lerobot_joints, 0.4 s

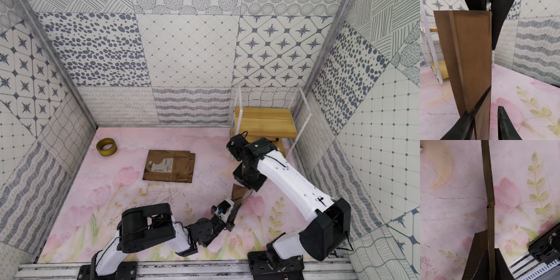R joints 27 80 77 -84 9 72, 226 -216 195, 11 -12 -99, -71 -71 0, 3. L joints -78 126 48 80 -29 2, 187 -173 122, 66 -75 2, -75 -66 1, 29. Camera -133 -28 888, 64 -7 -76, -7 -100 2
{"right_j1.pos": 27.4, "right_j2.pos": 80.1, "right_j3.pos": 77.5, "right_j4.pos": -83.8, "right_j5.pos": 9.4, "right_j6.pos": 72.0, "right_grip.pos": 4, "left_j1.pos": -77.6, "left_j2.pos": 125.7, "left_j3.pos": 48.1, "left_j4.pos": 80.5, "left_j5.pos": -28.9, "left_j6.pos": 2.4, "left_grip.pos": 32}

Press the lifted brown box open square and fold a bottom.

{"right_j1.pos": 27.4, "right_j2.pos": 80.1, "right_j3.pos": 77.5, "right_j4.pos": -83.8, "right_j5.pos": 9.4, "right_j6.pos": 72.0, "right_grip.pos": 1, "left_j1.pos": -78.0, "left_j2.pos": 127.1, "left_j3.pos": 49.3, "left_j4.pos": 79.5, "left_j5.pos": -29.8, "left_j6.pos": 2.2, "left_grip.pos": 19}
